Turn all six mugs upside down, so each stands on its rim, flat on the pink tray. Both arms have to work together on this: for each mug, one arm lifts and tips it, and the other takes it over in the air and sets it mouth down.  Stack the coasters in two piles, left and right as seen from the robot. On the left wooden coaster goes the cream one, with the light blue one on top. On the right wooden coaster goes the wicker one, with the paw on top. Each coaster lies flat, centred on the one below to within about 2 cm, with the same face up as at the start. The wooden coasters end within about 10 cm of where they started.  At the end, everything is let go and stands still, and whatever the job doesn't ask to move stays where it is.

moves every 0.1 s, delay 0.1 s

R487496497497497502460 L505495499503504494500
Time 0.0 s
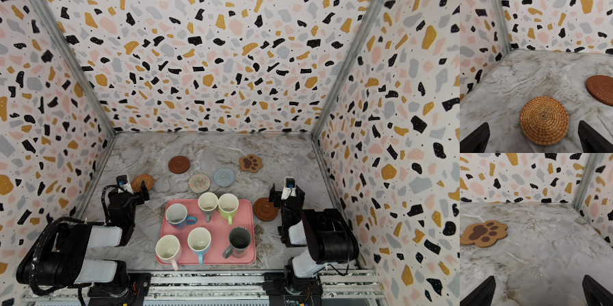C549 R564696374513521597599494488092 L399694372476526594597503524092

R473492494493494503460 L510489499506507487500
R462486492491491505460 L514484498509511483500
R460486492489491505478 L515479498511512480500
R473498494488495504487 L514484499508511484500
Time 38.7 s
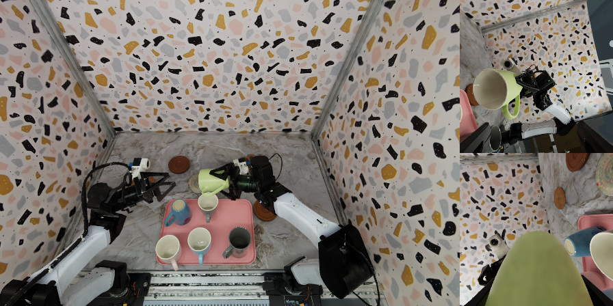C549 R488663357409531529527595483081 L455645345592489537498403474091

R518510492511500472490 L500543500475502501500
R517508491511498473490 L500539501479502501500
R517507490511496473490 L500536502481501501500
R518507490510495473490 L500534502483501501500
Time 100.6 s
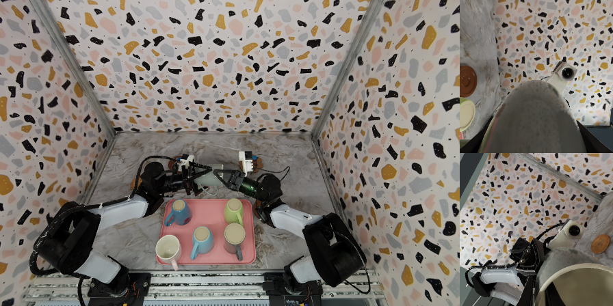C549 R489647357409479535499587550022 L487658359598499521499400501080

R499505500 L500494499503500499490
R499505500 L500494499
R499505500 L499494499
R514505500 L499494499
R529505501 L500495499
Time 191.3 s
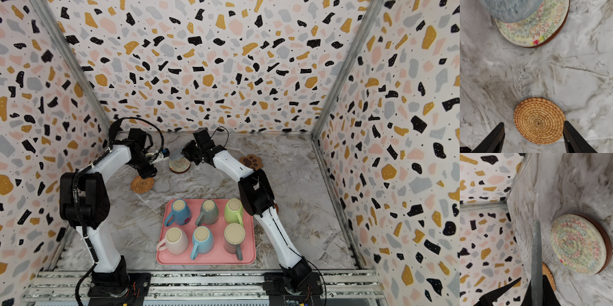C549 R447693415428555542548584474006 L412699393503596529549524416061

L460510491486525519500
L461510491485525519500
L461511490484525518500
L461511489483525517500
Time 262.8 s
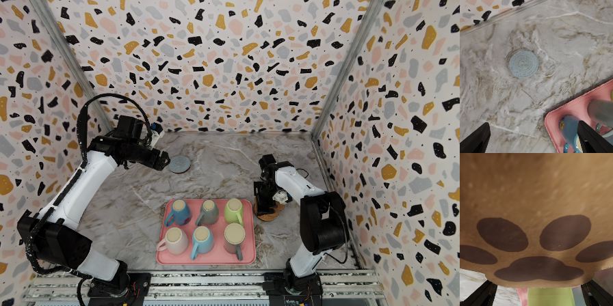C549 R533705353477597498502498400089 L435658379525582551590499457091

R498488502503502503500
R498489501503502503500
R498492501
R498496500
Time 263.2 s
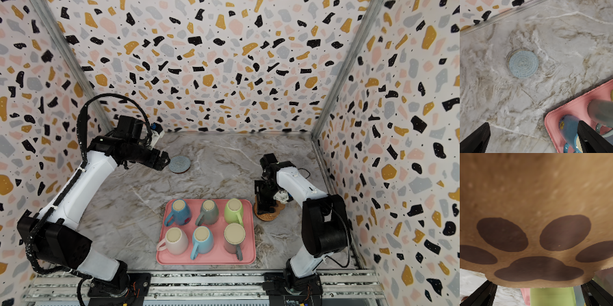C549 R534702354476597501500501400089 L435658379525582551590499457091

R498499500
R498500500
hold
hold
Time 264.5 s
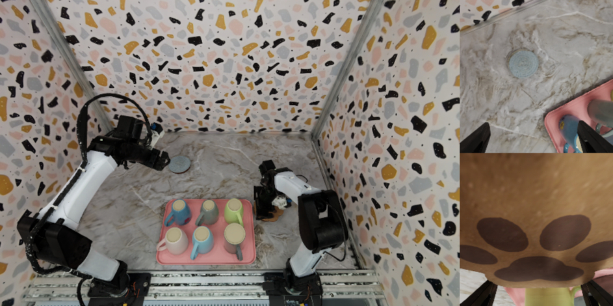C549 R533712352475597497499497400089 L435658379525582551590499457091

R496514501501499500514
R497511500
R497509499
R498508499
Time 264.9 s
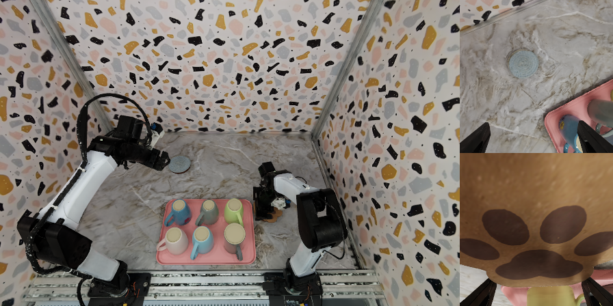C549 R533714353475597499499499400091 L435658379525582551590499457091

R498508497
R498508497
R495492502501498500500
R494475509504499500500
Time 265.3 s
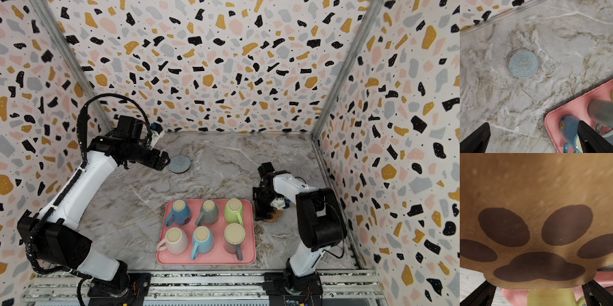C549 R532715353475597499500499400091 L435658379525582551590499457091

R492465510505499501500
R492458509506500501500
R492456503504500501500
R492454498
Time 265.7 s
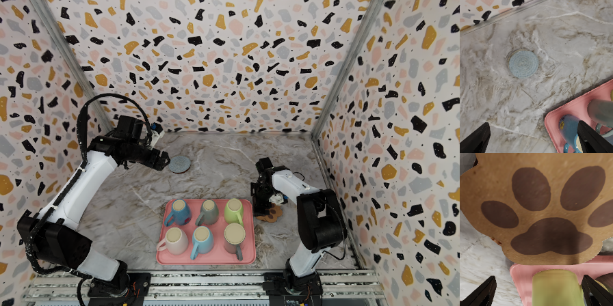C549 R530709355474597502501502400091 L435658379525582551590499457091

R495461501505494500500
R500469503509487499500
R504476505512481498500
R505477508515477497500
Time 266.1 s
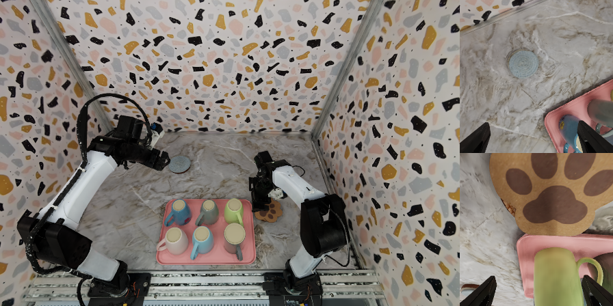C549 R528700356473596504506506400091 L435658379525582551590499457091

R505475513517475497500
R505474515519474497500
R504477513515480497500
R504482510512487498500
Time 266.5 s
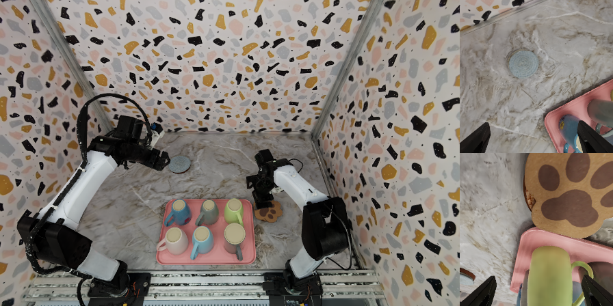C549 R528697357473596508528515405091 L435658379525582551590499457091

R504484509509493498500
R504486508507496499500
R504486507507498499500
R504485507506498499500
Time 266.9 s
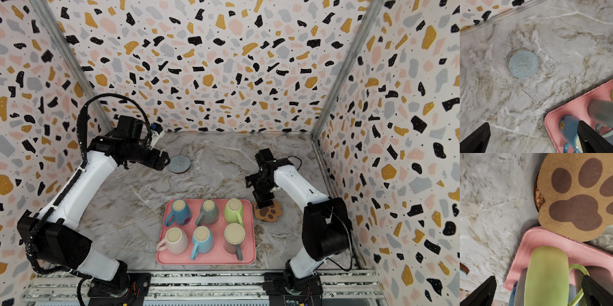C549 R528696358473596509536518408091 L435658379525582551590499457091

R504487507506499499500
R503491505504500500500
R502497502
hold
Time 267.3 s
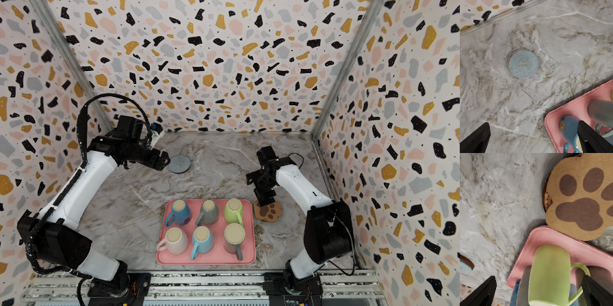C549 R529693360473595513537523410091 L435658379525582551590499457091

hold
hold
hold
hold
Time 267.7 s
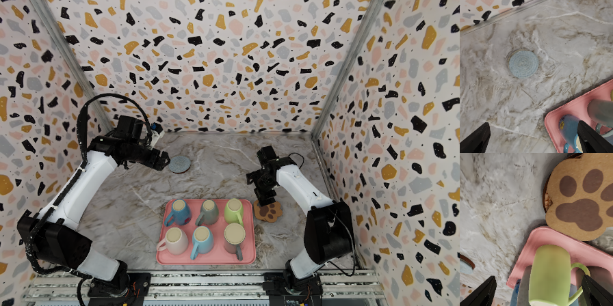C549 R529692360473595513537523410091 L435658379525582551590499457091

hold
hold
hold
hold
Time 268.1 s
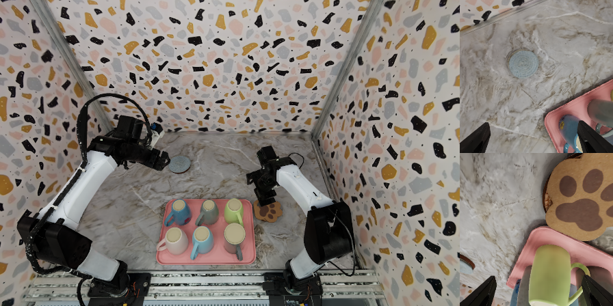C549 R529692360473595513537523410091 L435658379525582551590499457091

hold
hold
hold
hold
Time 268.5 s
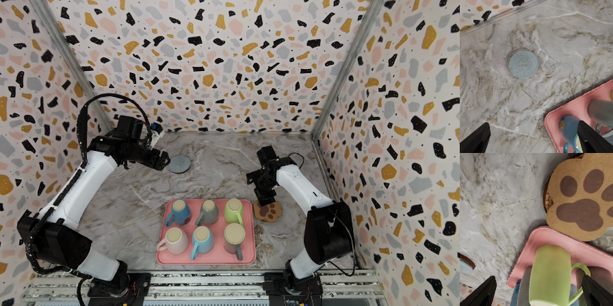C549 R529692360473595514537523410091 L435658379525582551590499457091

done
